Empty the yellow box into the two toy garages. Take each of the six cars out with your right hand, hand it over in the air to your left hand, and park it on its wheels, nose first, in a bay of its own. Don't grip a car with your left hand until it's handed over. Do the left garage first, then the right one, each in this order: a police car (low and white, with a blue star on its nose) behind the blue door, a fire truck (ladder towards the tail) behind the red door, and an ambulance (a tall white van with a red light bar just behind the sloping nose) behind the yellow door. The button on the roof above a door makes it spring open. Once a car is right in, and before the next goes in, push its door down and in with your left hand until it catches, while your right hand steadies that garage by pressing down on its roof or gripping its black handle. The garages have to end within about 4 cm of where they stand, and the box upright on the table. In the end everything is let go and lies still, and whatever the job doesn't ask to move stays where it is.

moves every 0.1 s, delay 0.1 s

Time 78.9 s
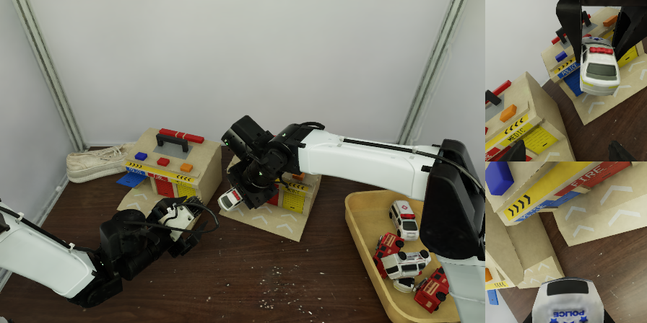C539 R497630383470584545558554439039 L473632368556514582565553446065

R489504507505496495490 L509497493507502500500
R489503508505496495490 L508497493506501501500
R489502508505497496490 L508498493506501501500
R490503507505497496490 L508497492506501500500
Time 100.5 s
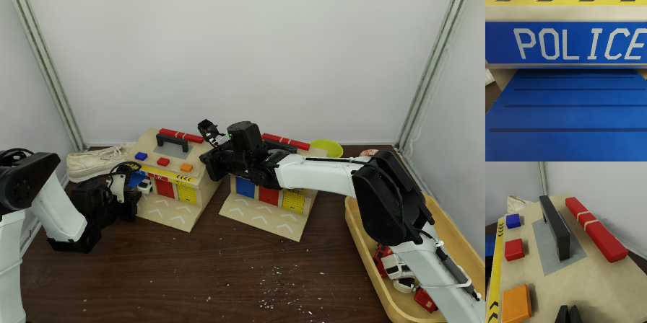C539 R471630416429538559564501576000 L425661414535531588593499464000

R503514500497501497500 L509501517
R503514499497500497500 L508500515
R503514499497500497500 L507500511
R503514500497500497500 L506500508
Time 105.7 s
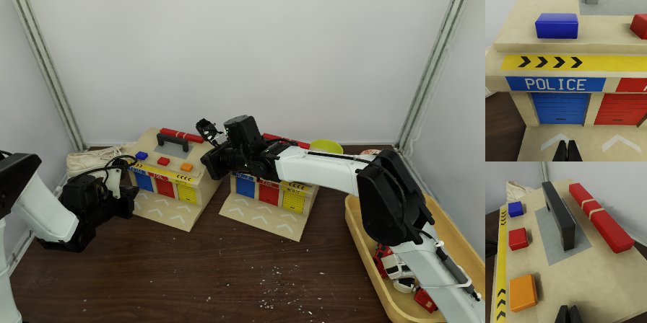C539 R472631414432547556564502577000 L425652407534530589593498465000

R499482505504501504500 L500496501
R499482505504501504500 L500496501
R499483505504501504500 L500496501
R499483505504501504500 L501496501
R498483504504501504500 L501497501
R496484502504500504500 L501498501
R495485500503500503500
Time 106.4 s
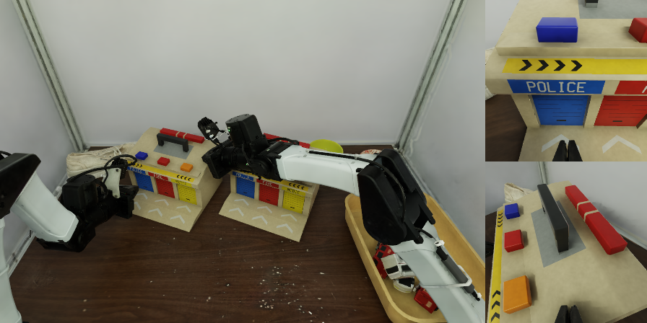C539 R473630415431546556564502576000 L425651407534530589593499464000

R495487498503499503500
R495489498502499502500
R496491497
R497494497
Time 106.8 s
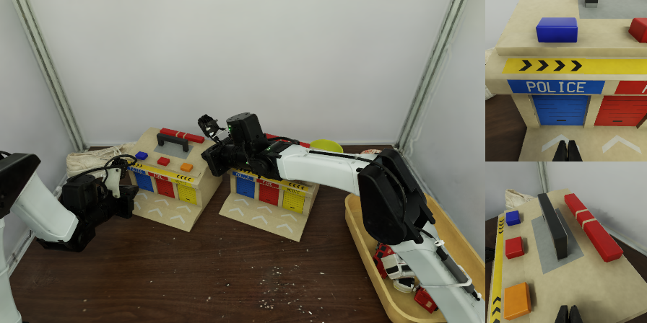C539 R473628416431544557564502576000 L425651407534530589593499464000

R498495497
R499496498
R499497499
hold
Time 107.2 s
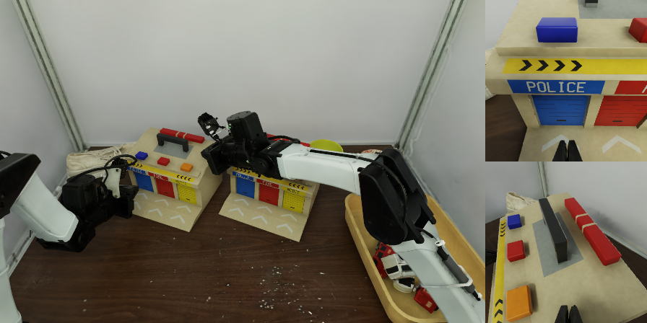C539 R473627416430543558564502576000 L425651407534530589593499464000

hold
R500503500
R500504500
R501504500
R500504499
R500504499
R500504499
R501504500
R504495498499500499540 L497493497498500501500
R507486497499500499540 L495486495496500502500
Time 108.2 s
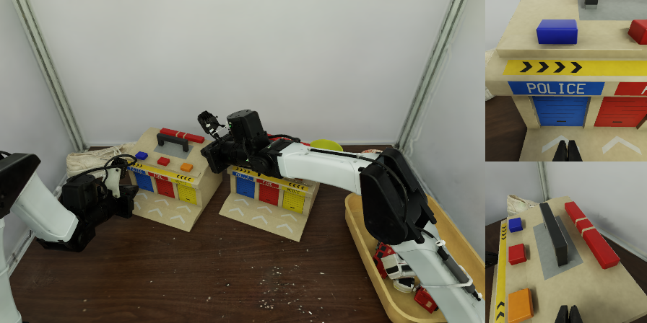C539 R472626416430542558564502576004 L425651407534529589593499464000

R511480493499500499540 L494480492494501503500
R514474489500500500527 L493479490493501503500
R520477485500501500523 L494486489490501503500
R525489481497502499511 L497493489487501503500
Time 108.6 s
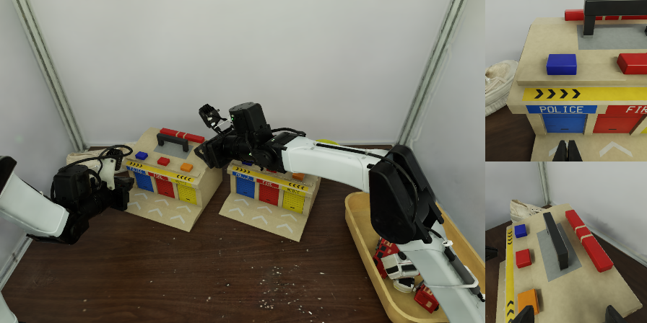C539 R475617413430541558564502576064 L424641405534530589593501464000

R532504479494506499500 L501494491487501503500
R536513478491509500500 L504492493487501503500
R531515484492509501500 L505496494489501503500
R532513485491512502500 L506498495489500503500
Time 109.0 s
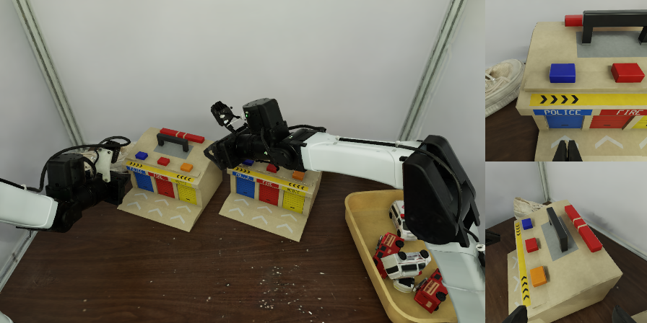C539 R485616406433546558567504574064 L423636404533537587593500464000

R534511485490514504500 L510499495489500503500
R539516482488516503500 L514497495490500503500
R541516481487517503500 L516490496491500503500
R541515481488517503500 L516487495490500504500
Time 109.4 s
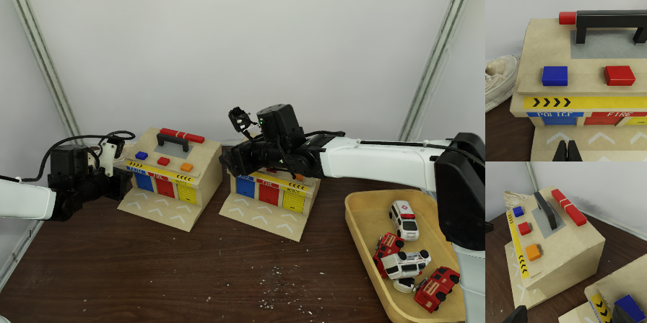C539 R494616401438549561574510566064 L426634404533543584593500463000

R542519480487517503500 L517486495489499504500
R544524478485517502500 L517486495488499504500
R545526478484518501500 L517488493488498504500
R546528477484518500500 L516490492487498504500
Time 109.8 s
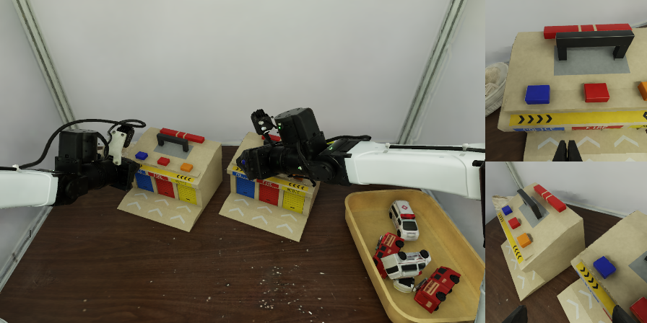C539 R506615394445553565582520553064 L433627404534549580592501461000

R549530477483519500500 L513493492487497503500
R550532476483519499500 L511494493488497502500
R550532477483519499500 L509496494490497502500
R551533477483519499500 L509499497490497502500
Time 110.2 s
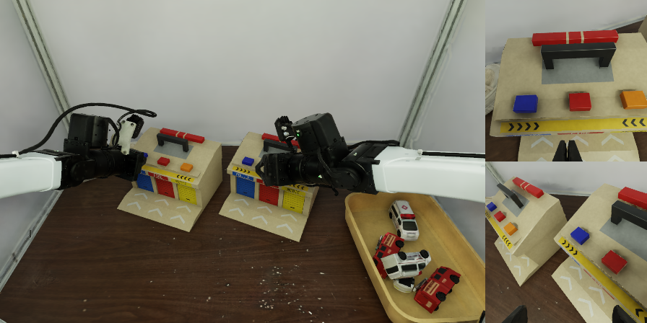C539 R516616388452558566588527540064 L437623404532555577592501461000

R553534477482519499500 L510500499491497502500
R552534477482519498500 L510502502491497502500
R552534476482519498500 L511508508491498502500
R552535474482519497500 L512513513491498502500
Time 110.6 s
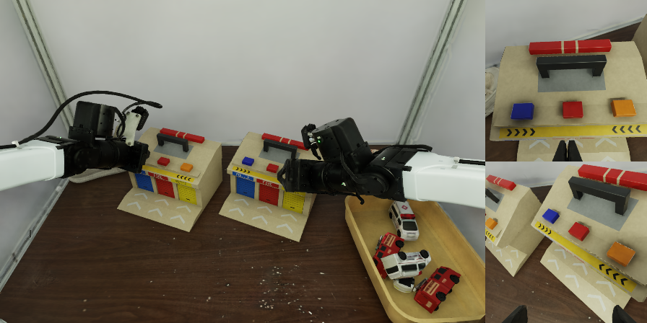C539 R529618382460564566591533524064 L439619405531557576592501461000

R552537474481519497500 L512514516492498501500
R553537473481519497500 L512514517493498501500
R553536473481519497500 L512513518494498500500
R552537472481518496500 L512512520495498500500
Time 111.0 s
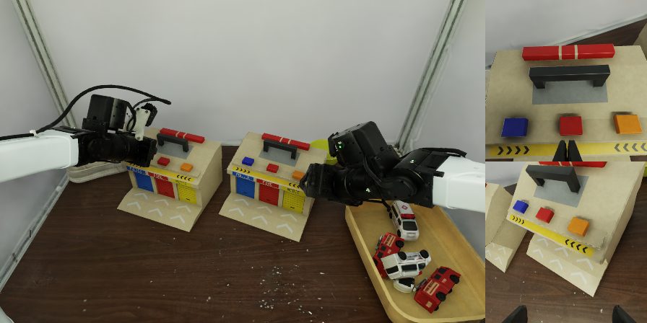C539 R543620375468571563593538505064 L443621412530560574592501462000

R552536471481518496500 L509511513495498500500
R552537470480518496500 L506510505495498501500
R551538469480518497500 L504508498495498501500
R551537467479518497500 L504506498496498500500
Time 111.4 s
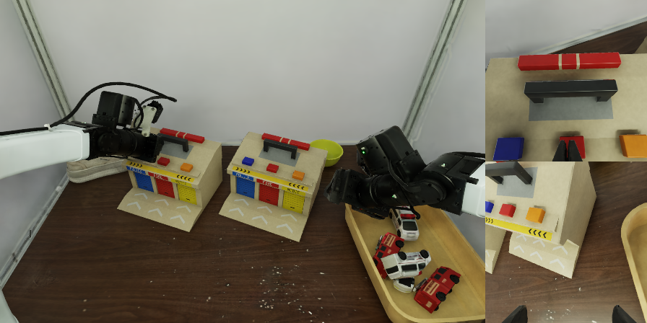C539 R556622369476577560591538487064 L444622416530561573592500462000

R550537465478517498500 L504506498496498500500
R548536465478516498500 L503506498496498500500
R548537464478516498500 L503506499497499500500
R547537462477516498500 L501506499
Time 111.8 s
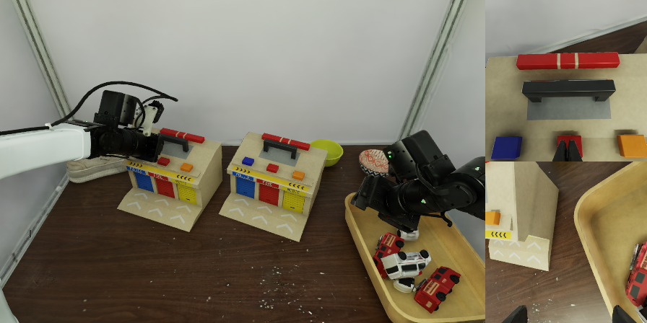C539 R568624364482581555588538471064 L445622416530562573593500463000

R545536462477515498500 L500506499
R545535462476515499500 L499503500
R544535460476515499500
R542535460476514499500
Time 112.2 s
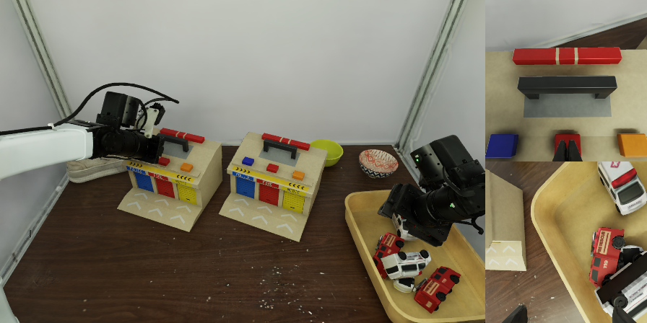C539 R581626358489587548581536454064 L445623415529563572593499463000

R541535458476514500500
R540533458476513500500
R537532460476511501500
R525529465479506501500
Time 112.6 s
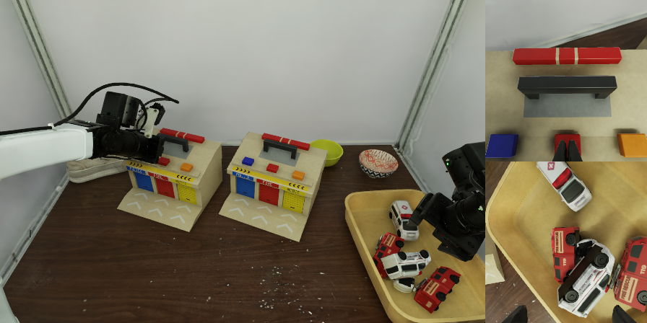C539 R596629350496592539570530435064 L445623415529563572593499463000

R519528468480504501500
R515526470482503502500
R516525471482504502500
R510523475484502502500
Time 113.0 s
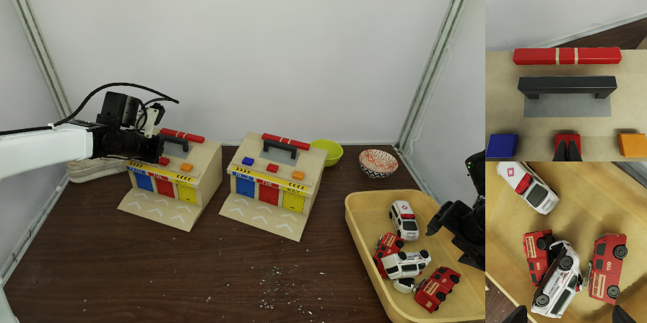C539 R602631347498594533566526429064 L445623415529563572593499463000

R506522476485501502500
R504522478485501503500
R506522478485502503500
R506522478485502503500
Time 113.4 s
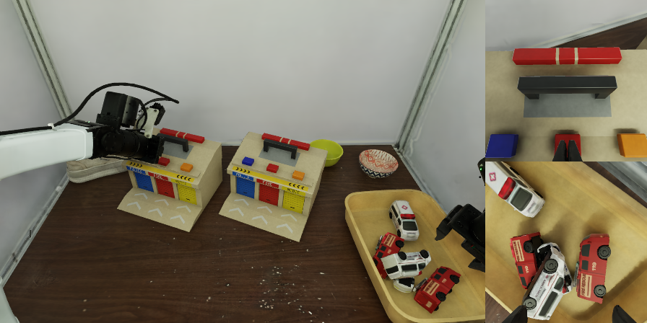C539 R606632344499596529563523426064 L445623415529563572593499463000

R505522478485502503500
R505522479485502503500
R503522479486502504500
R500521481486501504500
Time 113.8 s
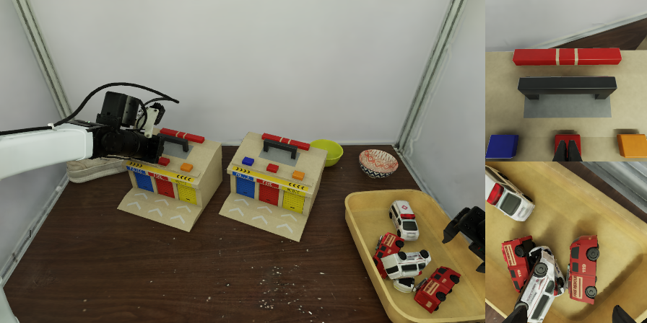C539 R609632343500596528561522424064 L445623416529563572593499463000

R498520482487500504500
R496520483487499504500
R496519484488500504500
R496519484488500504500
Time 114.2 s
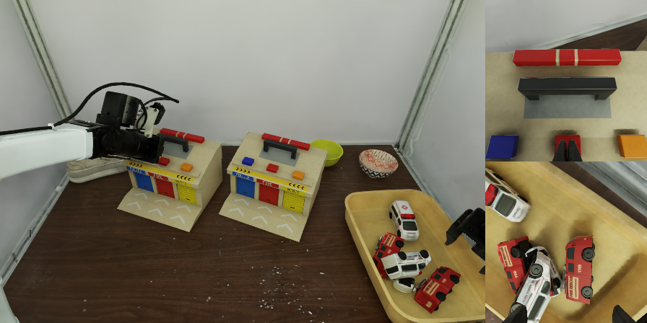C539 R610633342500596527561521424064 L445623416529563572593499463000

R496520485488500504500
R496517486489500503500
R497511491492500502500
R499504495496500501500
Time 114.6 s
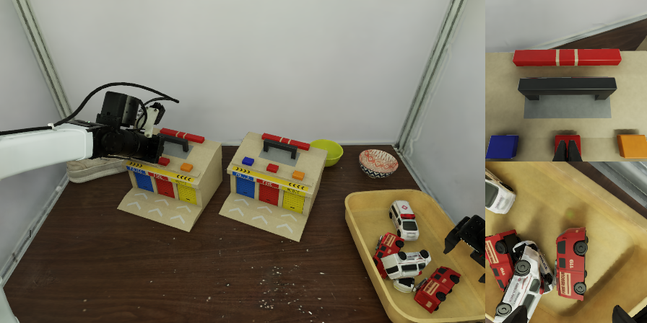C539 R609637339498598519561516422064 L445623416529563572593499463000

hold
hold
hold
hold
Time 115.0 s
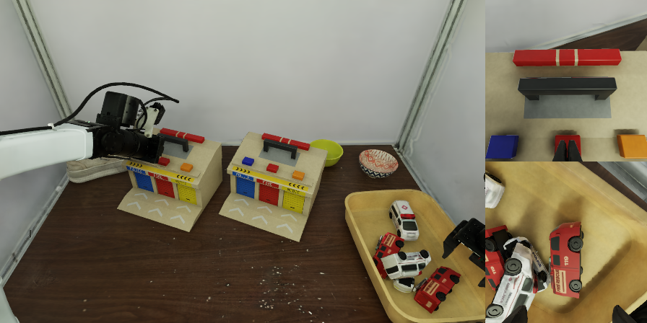C539 R609638338497599515560514422064 L445623416529563572593499463000

hold
hold
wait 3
R499514504499496495500 L500508499
R499527507498493489500 L500516500501499499500
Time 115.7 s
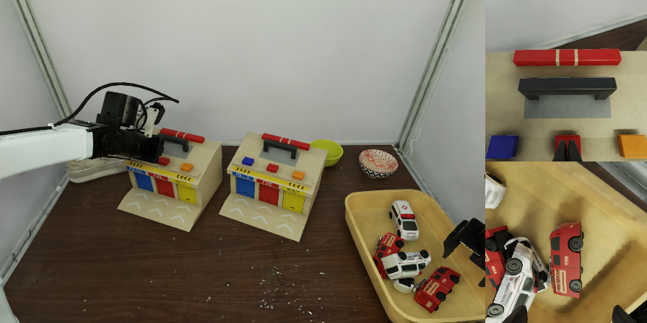C539 R609638338497599515560514422064 L445623416529563572593499463000

R500541510498492487500 L500520500
R504542514499494487500 L500520500
R508530517502499489500 L501511502
R510524518504501492500 L501505502
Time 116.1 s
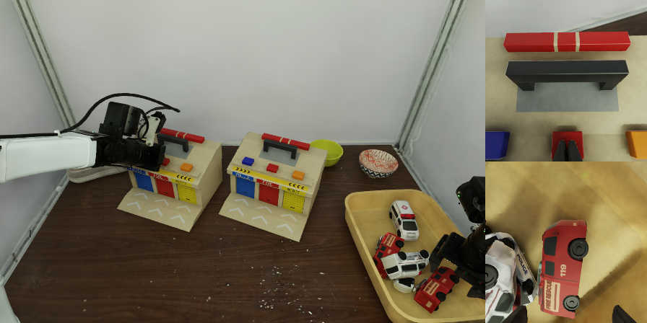C539 R607649337503599510569505428064 L445630415529564572593499463000

R509519517506502494500 L501504502
R508519515506502496500 L501507500
R506517512504501496500 L500507500
R505512511503501497500 L500507499
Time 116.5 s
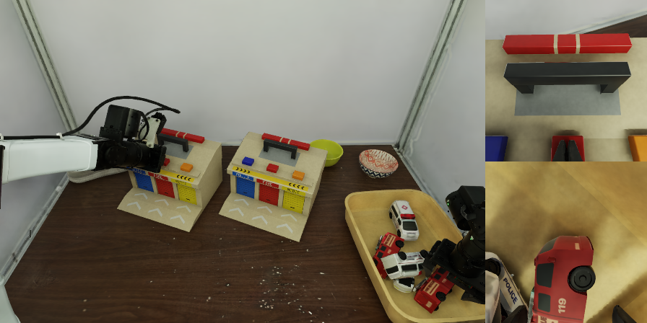C539 R608656340506599511570503428064 L445630416529562573593499463000

R505509510503501497500 L500509498
R505509509503501497500 L500511497
R506511507502501497500 L499513496
R506511506501501497500 L499515496
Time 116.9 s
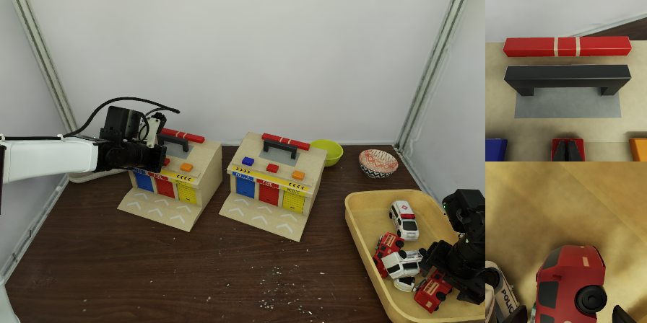C539 R608659341507599512570504428064 L445630416530560574593499463000

R506511506501501497500 L499516495497500501500
R505508506502501497500 L498517494496500501500
R505506506502501497500 L498517494495499501500
R505503505502501497500 L498517493495500501500
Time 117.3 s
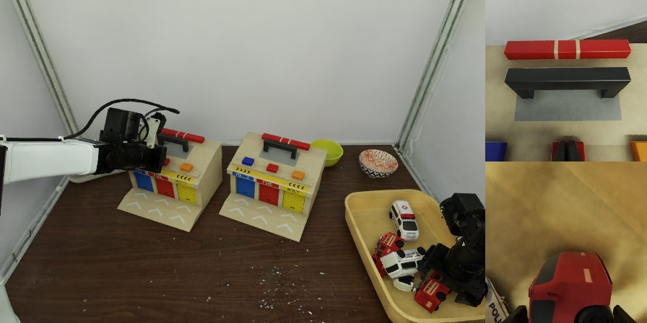C539 R608662342507599512569504428064 L445630417530558576593500463000

R505502505502501497500 L498517493494500501500
R505501504501501497500 L498517493494500501500
R504502503501501497500 L498517493494499502500
R504501503 L498517493494499502500
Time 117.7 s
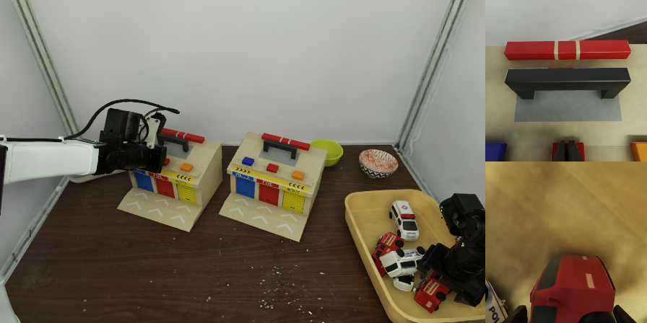C539 R609662342508599513569504428064 L445630417530558576593500463000

R503501502 L498517493494499502500
L498516493494500501500
L498515493495500501500
L498514493495500501500
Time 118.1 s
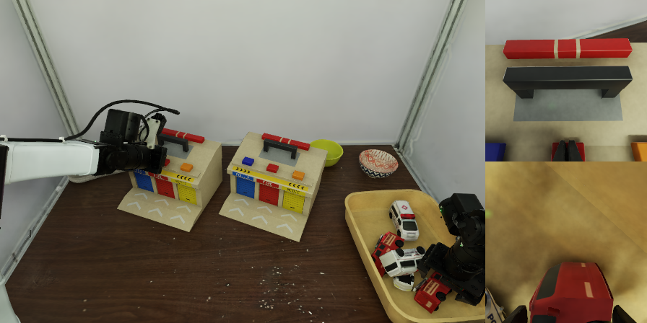C539 R610662343510599513569503428064 L445631417530558576593500463000

L498512493495500501500
L498511494495500501500
L498510494495500501500
L498509495496500501500
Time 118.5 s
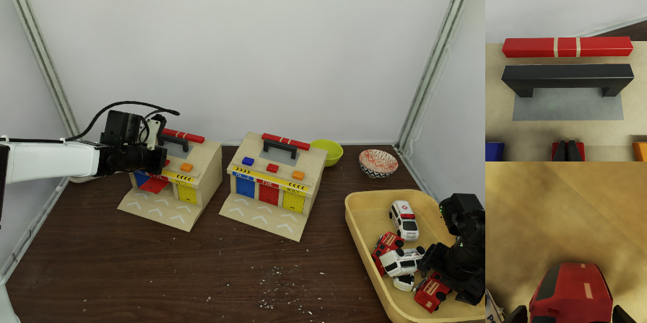C539 R610662343510599514569503428064 L445631417530558576593500463000

L498509495496499501500
L498508495496499501500
L498507496497499501500
L499507496497500501500
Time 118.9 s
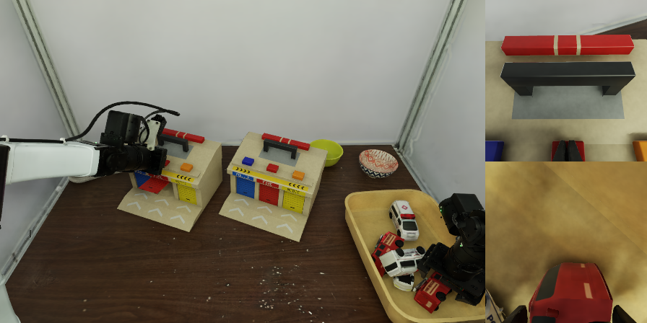C539 R610663343510599513569503428064 L445631417530558575593499463000

L499507496497500501500
L499507496497500501500
L499507496497500501500
L499507496497500501500
L499507496497500501500
L499507496497500501500
L499507496497500501500
L499507496497500501500
R499500499500500500460 L499501497497500501500
R499500499500500500460 L500495498497500501500
R499500499500500500460 L500493497497500501500
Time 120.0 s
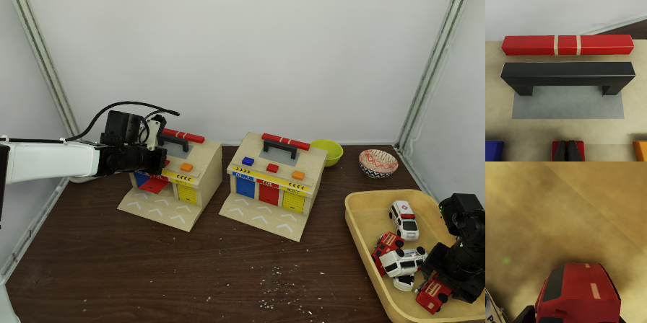C539 R610663343510599513569503427046 L445631417530558575593499464000

R500500500500500501461 L500490498497500501500
R500500500500500501461 L500488498
R500500500500499500461 L500486499
L501486500
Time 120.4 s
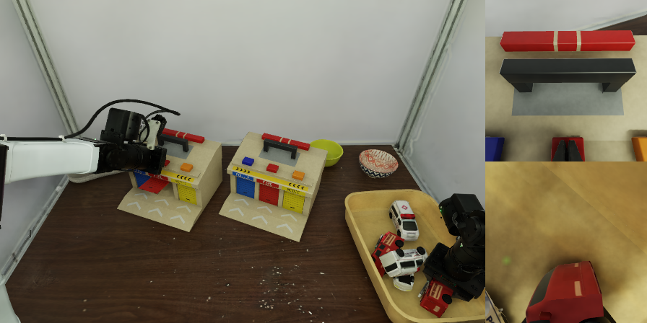C539 R610663343510599513568503427040 L445631416529561573593499464000

L501485501
R499488500 L501485501
R499477500 L501484501
R499464501 L501483502
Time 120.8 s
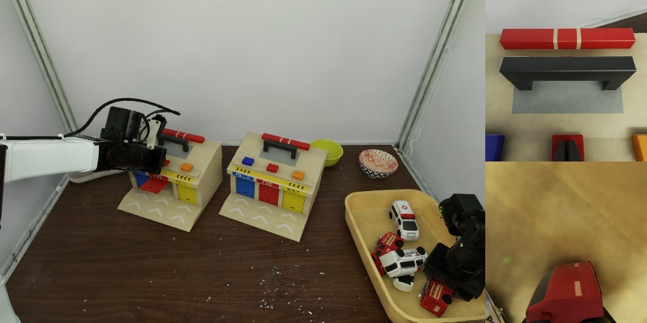C539 R610662341510599511568502427040 L445631416529563572593499464000

R499453506 L501482502
R497447508 L501481502
R495448503 L501479502
R494453499 L501478503503500499500
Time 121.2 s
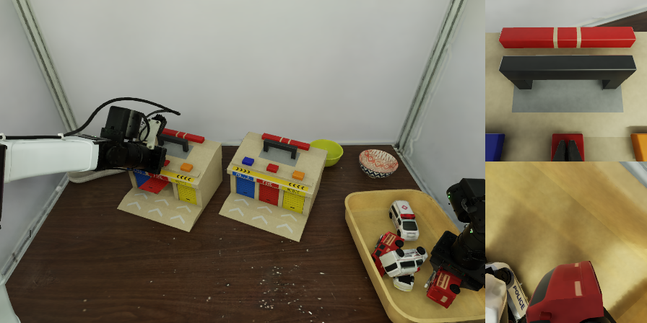C539 R609651343510599514569503427040 L445631415529563572593499464000

R495467498 L501478503504500499500
R496472498 L502477503504500499500
R497474499 L502476504504500499500
R497471502 L502476504505500499500
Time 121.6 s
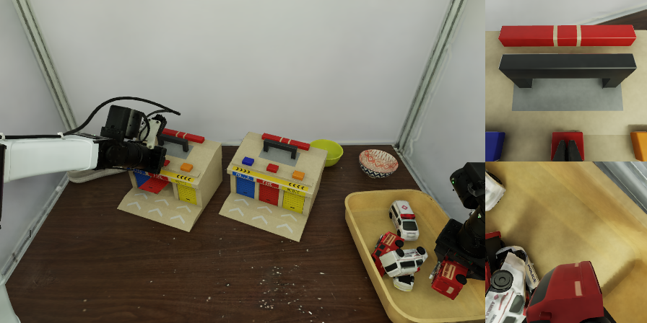C539 R607642342509599511570501428040 L445631415529565571593499464000

R497471505503502500490 L502475504505500499500
R498476504 L502475504505500498500
R498479503 L502475504505500498500
R498481504 L502474505506500498500
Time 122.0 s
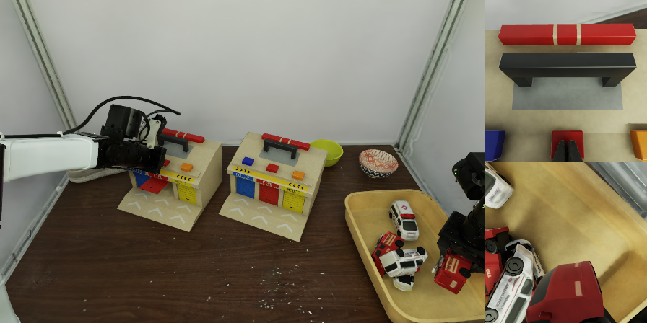C539 R607637342509599511569502427040 L445631415528565570593499464000

R498480505 L502474505506500498500
R499480506 L502473505506500498500
R499482506 L502474505506500498500
R499486506 L502477506506500498500
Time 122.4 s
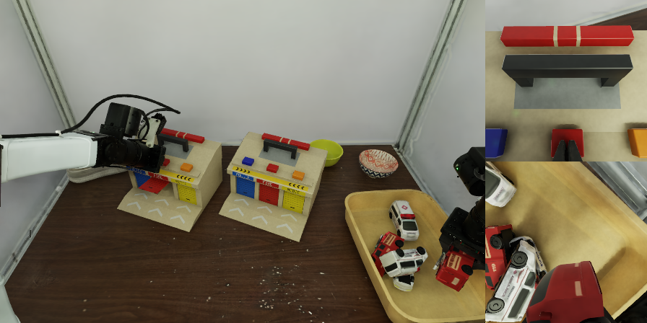C539 R606634342509599511569502427040 L445630414528566570593499464000

R499489505 L503479507506500498500
R500490506 L503478509507500498500
R500490506 L505474513510500497500
R500490507503500499490 L505473515511500497500
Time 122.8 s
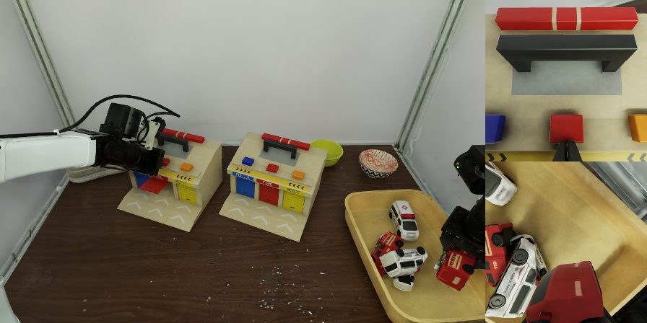C539 R606633341509599510569502427040 L444632412527570567593498464000

R500490507503500499490 L505474515511500497500
R501491507503500499490 L505474514511500497500
R501495504 L505475514510500497500
R502499501 L504478512509500497500
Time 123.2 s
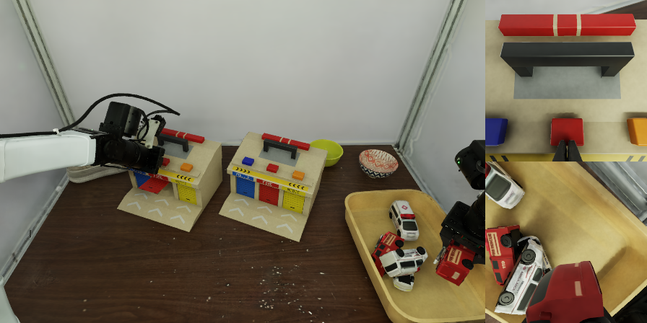C539 R606631343509599513569504428040 L444630413528567569593499464000

L504483509507500498500
L502489505505500498500
L501494501
L501497499
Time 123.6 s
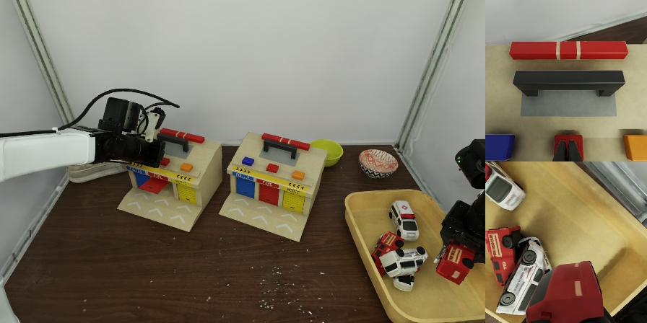C539 R606631343509599513569503427040 L445626416529563572593499464000

L501499498
L500503497
L500505497
L500506497
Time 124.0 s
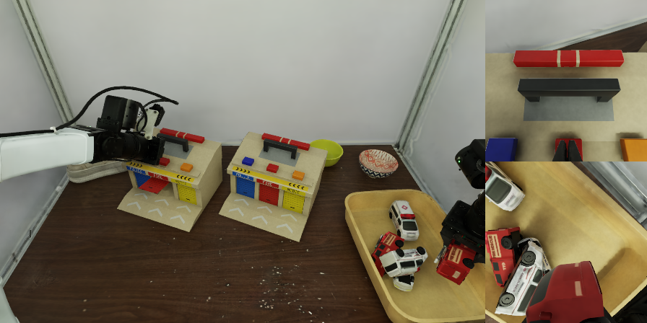C539 R606631343510599513569503427040 L445624416529561574593499464000

L500506497
L500506497
L500505497
L500505497
R485500506503497502490 L498498491498501501540
R471500511506494505490 L496491485498501500540
R465500514507493506490 L495488482498500500540
R461500517509494508490 L499488480499500499526
R458501519510495509490 L504494479499499497521
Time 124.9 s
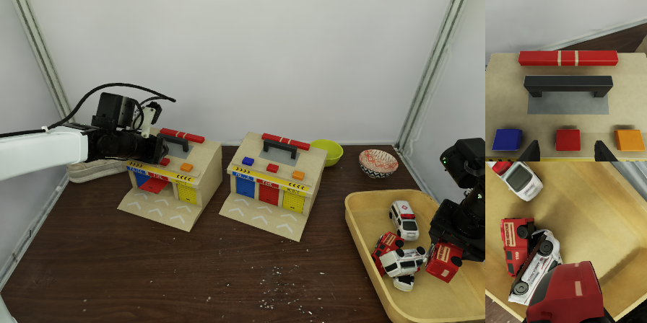C539 R599630345507598517574507433040 L444620413529560574593499464048

R460501518509495510490 L506503480498499497510
R457502518509495510490 L516509476499498494500
R457503519509495511490 L523509475501497490500
R459503517509495510490 L525507476503496489500
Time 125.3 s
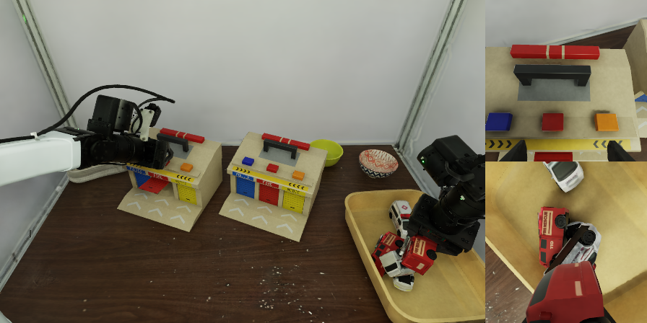C539 R588630349499597526579517440040 L448620406532560574593495464063

R458504517509494510490 L528503477505495486500
R459504517508494510490 L528498480507493484500
R460503517508494510490 L527498481508493484500
R459503518508494510490 L529497480508493483500
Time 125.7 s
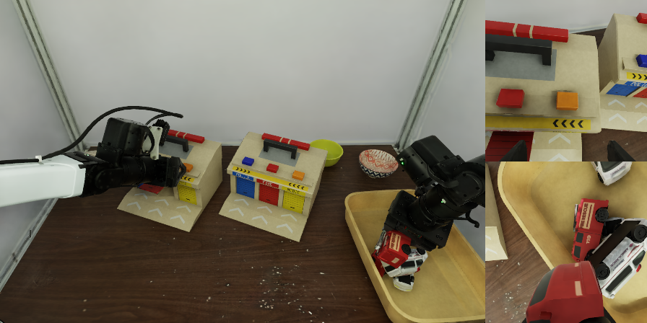C539 R577630353491594533582526448040 L457624396537555575592485465063

R458502518509493511490 L529497480508492483500
R459502516509493511490 L526496482508492483500
R458502517509493511490 L527496481508491483500
R456501517509492511490 L526495481508491482500
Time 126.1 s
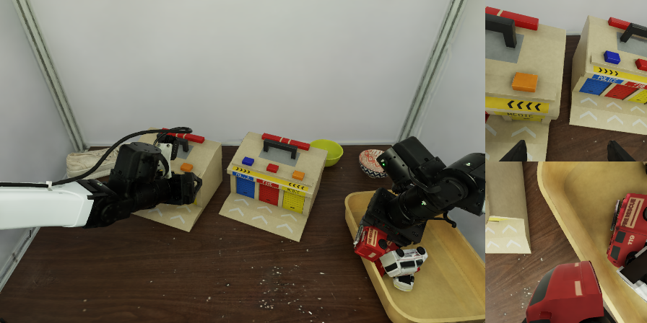C539 R566630357482591539583535457040 L468626386542546578591474466063

R458500517509493510490 L524495483508491483500
R457499517509492511490 L525496482507491483500
R457498517509492511490 L525498482507490483500
R460498516509493511490 L522502484506491485500
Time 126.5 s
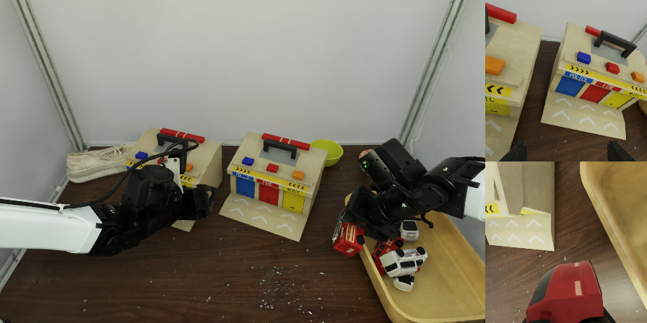C539 R554631362473586544584543466040 L479624377546533583586461467063

R458498516509492511490 L523509482505491485500
R456497516510491511490 L522510482505490485500
R459497515509491511490 L520508484505491486500
R457496515510491511490 L522507481505491485500
